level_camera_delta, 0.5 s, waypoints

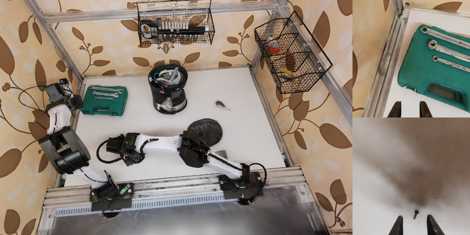R -229 925 322, -15 98 13, 78 4 63, 26. L -523 782 573, -19 71 67, 97 1 26, 19. Camera 956, -2 86 52, 100 2 0

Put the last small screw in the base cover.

R502520500503502497501 L500501500500500500499
